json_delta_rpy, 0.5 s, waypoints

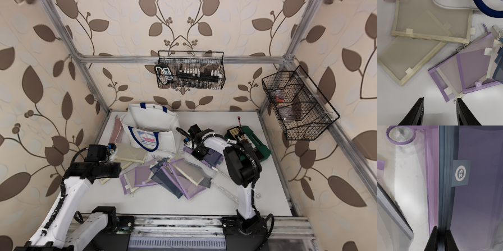R 350 -114 37, 15 0 -99, 78 -61 12, 7. L 208 303 152, 41 0 -91, -2 -100 -1, 40. Camera -122 -57 896, 63 1 -78, 1 -100 -1

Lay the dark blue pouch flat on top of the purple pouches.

{"right": {"position": {"x": -1.0, "y": 4.0, "z": -8.3}, "rotation": {"roll": -0.4, "pitch": -0.3, "yaw": 0.5}, "grip": 0.03}, "left": {"position": {"x": 0.0, "y": 0.2, "z": 0.1}, "rotation": {"roll": 0.0, "pitch": 0.0, "yaw": -0.1}, "grip": 0.42}}
